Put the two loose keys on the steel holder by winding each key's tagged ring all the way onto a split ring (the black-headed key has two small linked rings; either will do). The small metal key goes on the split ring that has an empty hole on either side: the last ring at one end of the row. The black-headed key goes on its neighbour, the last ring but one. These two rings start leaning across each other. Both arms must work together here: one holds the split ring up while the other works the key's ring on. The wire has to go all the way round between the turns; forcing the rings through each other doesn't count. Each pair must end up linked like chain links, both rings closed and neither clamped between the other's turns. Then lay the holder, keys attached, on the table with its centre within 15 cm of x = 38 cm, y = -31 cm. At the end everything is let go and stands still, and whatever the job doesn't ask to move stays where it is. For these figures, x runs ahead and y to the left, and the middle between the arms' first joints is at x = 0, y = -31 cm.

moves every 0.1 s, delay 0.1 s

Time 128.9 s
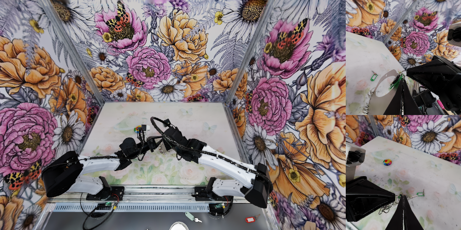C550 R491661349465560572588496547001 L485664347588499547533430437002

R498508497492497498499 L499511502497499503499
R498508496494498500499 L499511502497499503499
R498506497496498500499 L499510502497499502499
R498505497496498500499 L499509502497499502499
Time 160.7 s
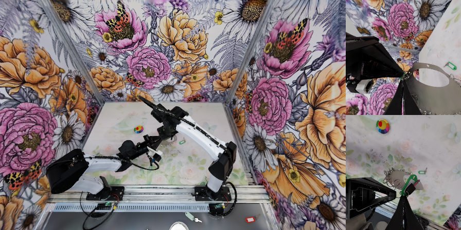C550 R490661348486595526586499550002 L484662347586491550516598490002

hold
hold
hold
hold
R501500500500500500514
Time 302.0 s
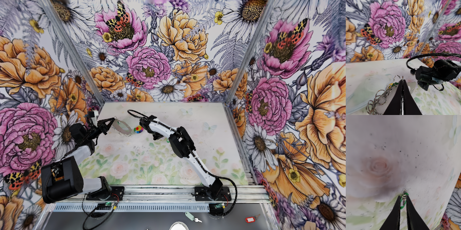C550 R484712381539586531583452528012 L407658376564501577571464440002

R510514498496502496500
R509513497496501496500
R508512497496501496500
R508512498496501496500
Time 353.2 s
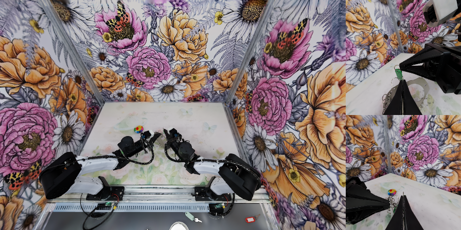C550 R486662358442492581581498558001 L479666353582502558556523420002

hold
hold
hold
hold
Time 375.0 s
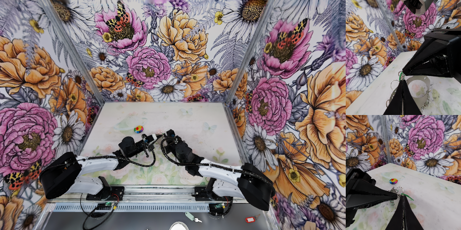C550 R486665352444515581582498557001 L480667352583504555549540423002

R499503499482499488500 L498497503506498503499
R499505498486499492500 L498499502504498503499
R500507496490498495500 L498501502502499503499
R500509496494498497500 L498503502
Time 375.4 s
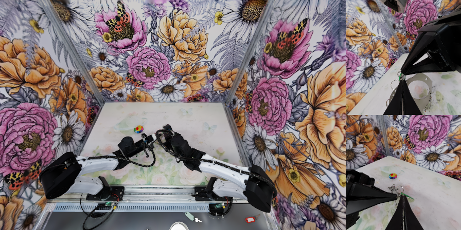C550 R486663353447529579583497556001 L480665352583501556550544425002

R500509497495498498500 L499503502
R500508497496498498500 L498502502
R500507497496498499500 L498501502
R500507497496498499500 L498501502
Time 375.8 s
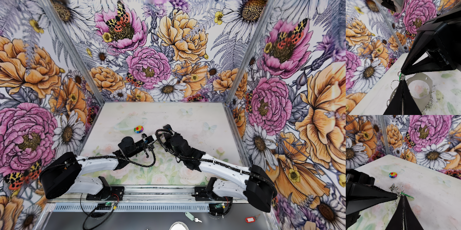C550 R486664353447531579582497557001 L480666352583502555549545425002

R500507498496498499500 L498501502
R500506498496498499500 L498500502
R500506498496498499500 L498500502
R500506498497498499500 L498500502
R500506498497498499500 L498500502
R500506498497498499500 L498500502
R500505498497498499500 L498500502
R500506498497498499500 L498500502
R500506498497499499500 L498500502
R500506498497499499500 L498500502
R500505498497499499500 L498500502
R500506499493498496500 L498500502503498503499
R500506499490497494500 L498500502507498505499
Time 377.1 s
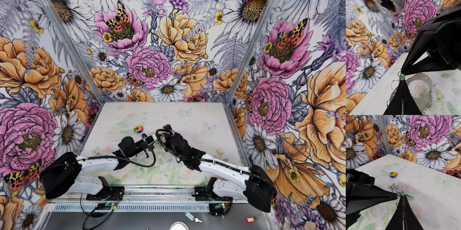C550 R486664352447532579582498557001 L480666352583503555548545425002

R500506500486496492500 L498500502510498508499
R500507500485496492500 L498500502512498509499
R501508500484496492500 L498501502512498510499
R502509500484496492500 L499501501513499510499
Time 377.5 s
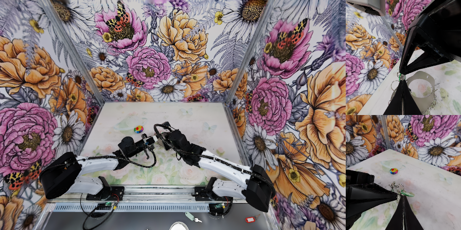C550 R485663353447542574581498559001 L480666352583502556546554430002

R502510499483496491500 L499501501513499511499
R502510499483497491500 L499501500514499511499
R503511498483498490500 L500502500514500512499
R504512497483499490500 L500502499515500512499
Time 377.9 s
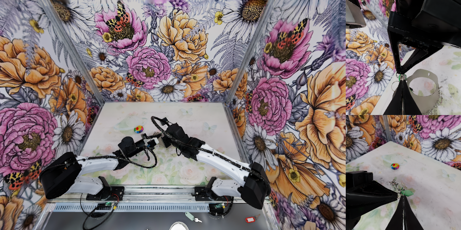C550 R485663354448554566579500562001 L479666353582502557542567438002

R504512497483499490500 L501502498515501512499
R505513497482499490500 L501502498515501512499
R505513496485499492500 L502502498511502509499
R506514495489499494500 L502502497506502506499
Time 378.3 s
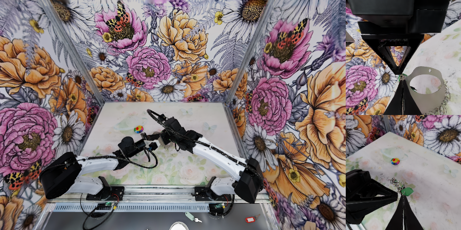C550 R484662355452565559578501562001 L479666353581502558535578449002

R507513494492500496500 L503502496503503504499
R506513494493500496500 L503502496501503502499
R506512494493500496500 L503502496501503502499
R506512495493500496500 L503502496
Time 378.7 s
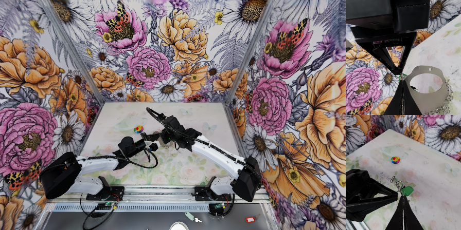C550 R484662355453567557578502562001 L479666353581502559532582452002

R506512495493500497500 L503502496
R505512495494500497500 L502502497
R505511496495500497500 L502501497
R504510497496500497500 L501500498
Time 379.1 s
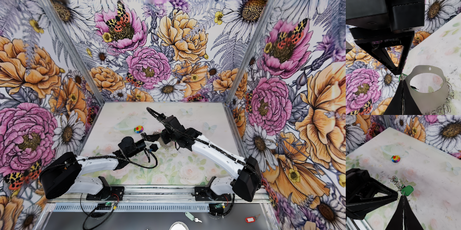C550 R485663354453568556578503562001 L479666353582503557531582452002

R504508498496500497500
R503507498497500498500 L500497499
R503506499 L500496500
R503505499 L500496500
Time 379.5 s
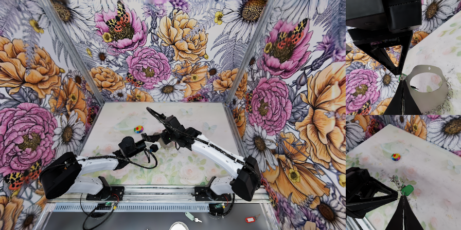C550 R485664354453570554578504563001 L480667352582505556529582451002

R503504499 L500495500
R503504499 L500495500
R503504499 L500495500
R503504499 L500495500
R503504499 L500496500
R503504499 L500496500
R502504499 L500496500
R502504499 L500496500
R503504499 L500496500
R503505499501500499500 L500496500499499497499
R503505498502500500500 L500496500497499496499
R503506498503500501500 L500496500495499494499
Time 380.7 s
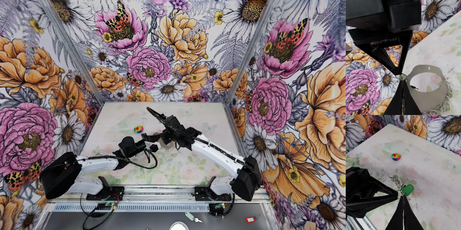C550 R485664354453570554578504562001 L480667352582505556529582451002

R503506497504500502500 L500496500493499493499
R503506497505500502500 L500496500492499492499
R503506497505500501500 L500496500492499492499
R503506497502500499500 L499496500496499495499
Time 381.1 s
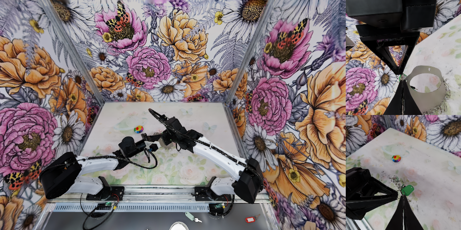C550 R485665354451567556578505562001 L480667352583505556532579447002

R503507498499500496500 L499496501501499498499
R503507498497500494500 L499496501504499501499
R503507498495500493500 L499496501507499503499
R503509498494500492500 L499497501508499504499
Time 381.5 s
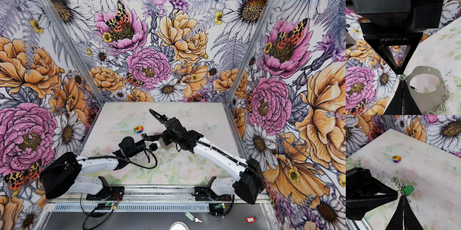C550 R485664354451567556578505562001 L480667352583504556533578446002

R503510498493500492500 L499497501510499505499
R503510497495500494500 L499497500508499504499
R503510497496500495500 L499497501506499503499
R503510497497500496500 L499497500504499501499
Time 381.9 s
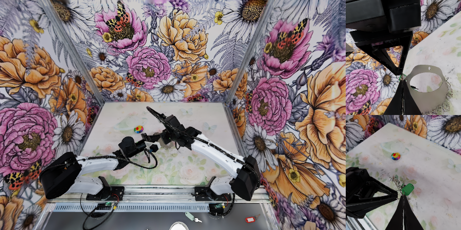C550 R485665354454572552578505562001 L480667352582504557529583452002

R501505500
R501505500
R501505500
R501505500 L501499498
